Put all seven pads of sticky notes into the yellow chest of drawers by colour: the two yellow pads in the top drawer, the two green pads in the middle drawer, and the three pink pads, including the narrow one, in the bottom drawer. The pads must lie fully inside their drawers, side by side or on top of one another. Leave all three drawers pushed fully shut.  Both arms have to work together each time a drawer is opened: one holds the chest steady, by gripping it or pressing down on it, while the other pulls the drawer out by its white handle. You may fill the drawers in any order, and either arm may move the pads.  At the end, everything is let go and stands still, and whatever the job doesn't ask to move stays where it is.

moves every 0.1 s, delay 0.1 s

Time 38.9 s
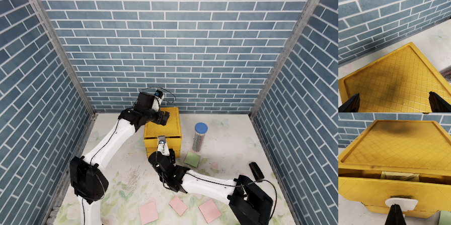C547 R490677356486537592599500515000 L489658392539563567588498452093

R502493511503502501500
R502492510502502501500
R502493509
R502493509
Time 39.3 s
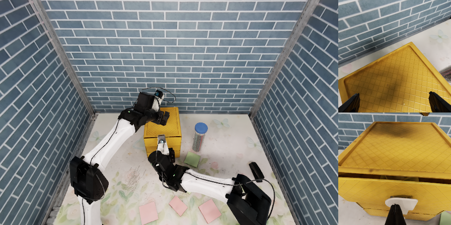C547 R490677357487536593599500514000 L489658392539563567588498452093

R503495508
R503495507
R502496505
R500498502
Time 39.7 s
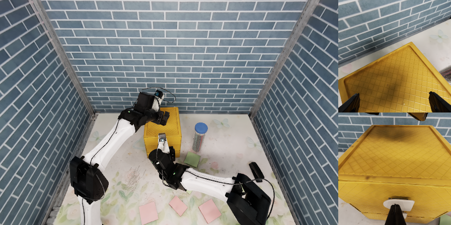C547 R490676359488535593599501512000 L489658392539563567588498452093

hold
hold
hold
R501502490501501501500 L501506501
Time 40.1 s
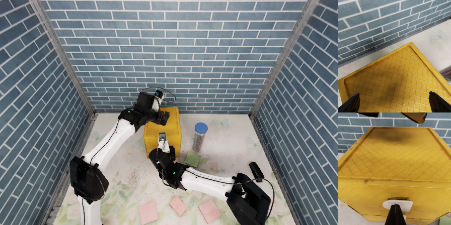C547 R491676359489534593599500512000 L489658392539563567588498452093

R503504480502503502500 L501513502501500500500
R503519476501505503540 L501517501
R503533473500506503540 L500513500
R501526480500504504540 L500499501503500499500
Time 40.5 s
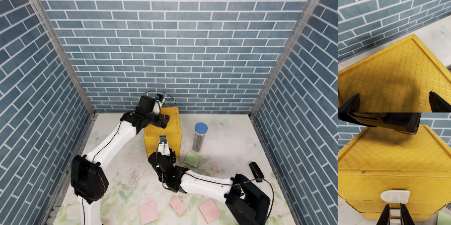C547 R491678356492532594600500508027 L488665392538566565588497452093

R501533489499504502523 L500492502504500498500
R501540494499504500515 L500494500504500498500
R501535494498503500500 L500495499503500499500
R501531498498501498500 L499499497
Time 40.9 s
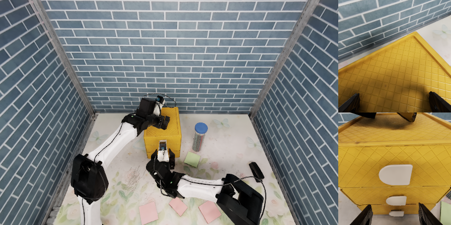C547 R491687355496532595600501504061 L489667394538564567588498452093

R499521503498500499500 L498503496
R498513512 L498507495
R498510518 L497510495
R499504521 L497515494497499501500
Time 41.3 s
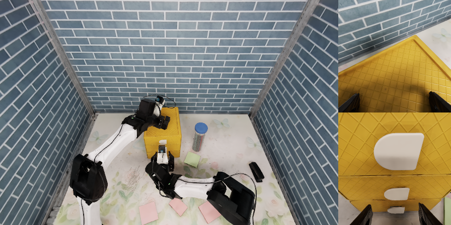C547 R491693356498533594600500503061 L489667394540560569588498452093

R498501518 L496519493496499502500
R496502509498497500500 L496519491495500502500
R494505501498497499500 L495519491494500503500
R495505500498497499500 L495519490493500504500
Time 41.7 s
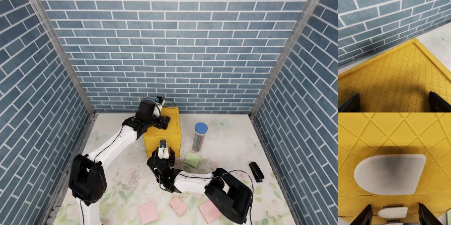C547 R492693362499532595600500501061 L490667395541557571588498452093

R496505499498497499500 L495519490492500504500
R497505499498498500465 L495519489492500504500
R497505499498498500465 L495519489492500504500
R498505499498498500481 L495519489492500504500
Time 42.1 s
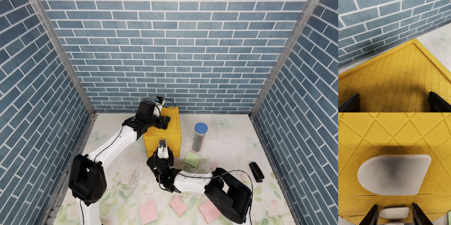C547 R491693362498533595600500502041 L490667395541557572588498452093

R499505499498499500490 L495519490492500504500
R499505499498499500490 L495518490492500504500
R499505499498499499490 L496517491492500504500
R502505487499500499490 L496517491493500503500
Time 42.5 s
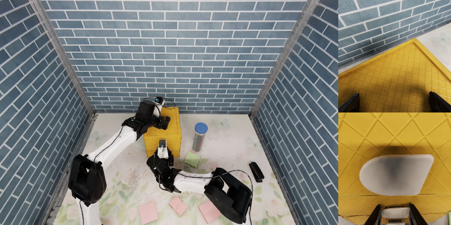C547 R491693362498533595600500502037 L490667395541557571588498452093

R504506476499501500490 L496517493493500503500
R506507462 L497517494494500503500
R509508450 L498516495494500503500
R508508454 L498516495494500503500
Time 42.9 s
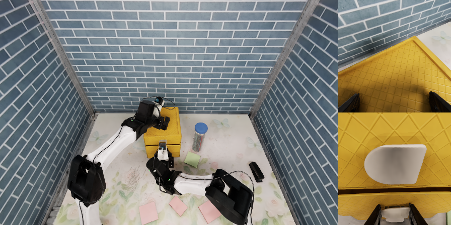C547 R491693358498532595600500502037 L489667394540558571588498452093

R508508454498501499490 L498516495494500503500
R508509453 L497516495494500503500
R508509456 L498516495494500502500
R509510454 L498516496494500502500
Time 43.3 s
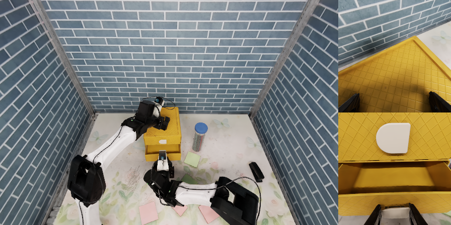C547 R491693346498532595600500502037 L489667394540558571588498452093

R509510451 L498516496495500502500
R510510456497500499490 L498516496495500503500
R510510454497500499490 L498516496495500503500
R510510453 L498516496495500502500
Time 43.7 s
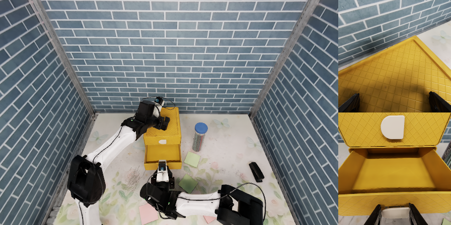C547 R492693334499532595600500501037 L489667394540558571588498452093

R509510455 L498516497495500502500
R507509461498498499490 L498516497495500502500
R506509475498498499490 L499516497495500502500
R506509484497498499490 L499516497495500502500
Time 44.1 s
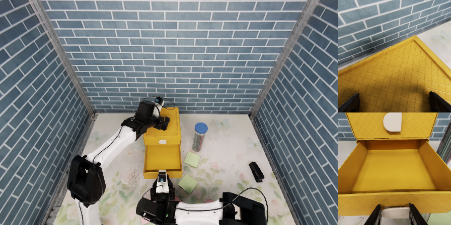C547 R492693324499531595600500501037 L489667394540558571588498452093

R505509489497498499490 L499516497495500502500
R504508490497498499490 L499516497495500502500
R504508490497498499490 L498506495494500503500
R504508490497498500490 L497496493493500503500
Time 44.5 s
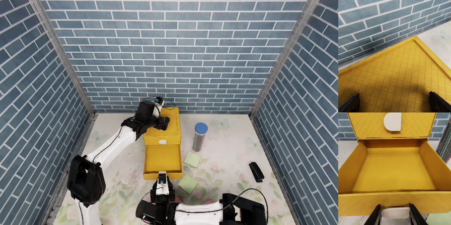C547 R492693323499531595600501501037 L489667394540559570588498452093

R504508492497498500490 L497496494493500503500
R503508494497499500490 L499488499497500501500
R502508497497499499490 L502482505
R502508499 L505476509504500498500
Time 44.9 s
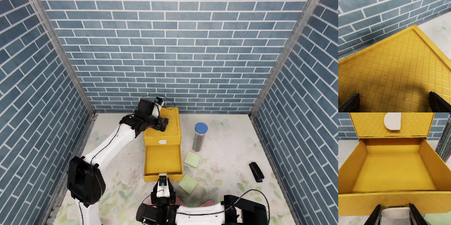C547 R492693321498531595600501502037 L487667389537567564588498452093

R502507500 L506473512506500497500
R501507500 L507469514508499496500
R501507500 L507466516510499495500
R502507500 L508463517511499494500
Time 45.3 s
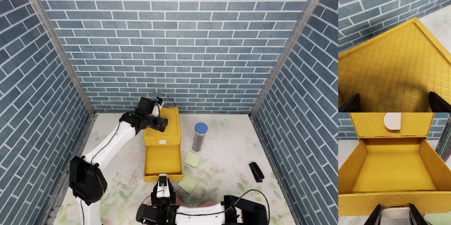C547 R492693320498531595600501502037 L486667388535572560588498452093

R501507500 L509460519513499494500
R501507500 L509457520514499493500
R501507500 L510456521515499492500
R501507500 L510456522516499492500
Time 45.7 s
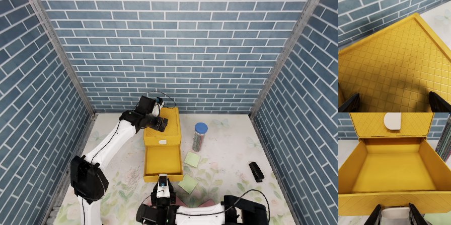C547 R492693320498531595600501502037 L485667387533575558588498452093

R501507500 L511456523516499492500
R501507501 L512456524517500491500
R501507501 L512456524517499491500
R501507500 L511456524518499491500
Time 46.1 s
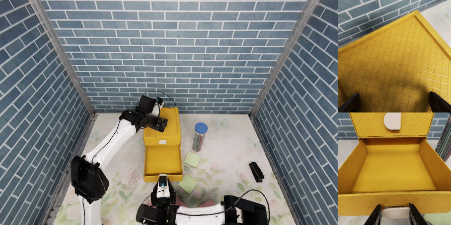C547 R492693320498531595600501502037 L485667386533575557588498452093

R501507501 L511457523517500491500
R501507500 L510464521516500492500
R501507500 L509470518513500493500
R501507500 L507478514511500495500
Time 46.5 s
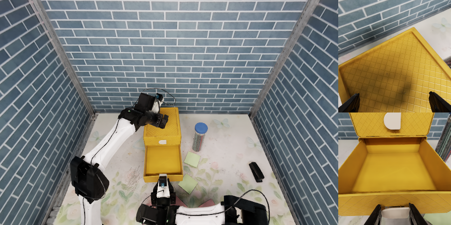C547 R492693320498531595600501502037 L487661389536570562588498452093

R501507500 L505482511508500496500
R501507500 L504487508506500497500
R501507500 L503490505504500498500
R501507501 L501494503503500499500
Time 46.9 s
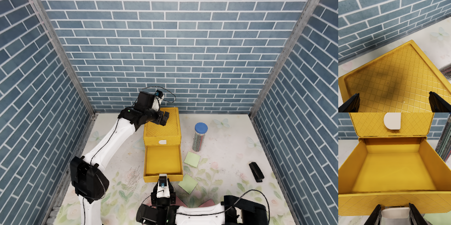C547 R492693320498531595600501502037 L488657392538565566588498452093

R501507501 L501498501
R501507500
R501507500 L499502499
R501507500 L499502498
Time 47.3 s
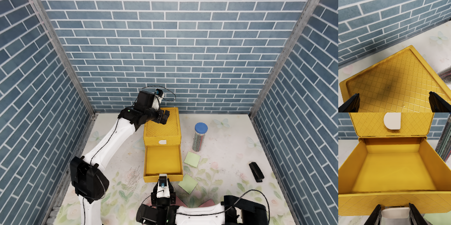C547 R492693320498531595600501502037 L489656393539563568588498452093

R501507500 L499503498
R501507500 L499503498
R501507500 L499502498
R501507500 L499502498
R501507500 L499502498
R501507500 L499502498
R501507501 L499501498
R501507500
